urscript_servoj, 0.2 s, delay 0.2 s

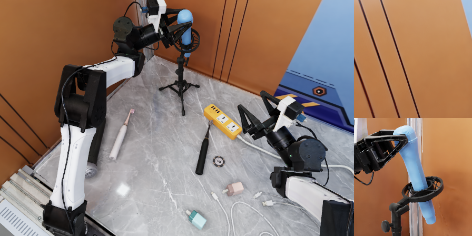R joints 24 138 84 78 -38 17, 500 34 231, 40 86 32, 91 -42 -1, 85. L joints 14 138 109 62 55 -10, 614 321 334, 67 -67 32, -60 -74 -30, 48. Camera 42 7 709, 51 30 -80, 51 -86 0
servoj([0.4211, 2.4043, 1.4692, 1.3541, -0.6654, 0.2954]) # right
rq_move(23) # right
servoj([0.2434, 2.4050, 1.9025, 1.0787, 0.9557, -0.1719]) # left
rq_move(125) # left

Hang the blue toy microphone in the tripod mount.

rq_move(19) # right
servoj([0.2483, 2.6004, 2.0242, 1.1779, 0.9578, -0.1827]) # left
rq_move(244) # left
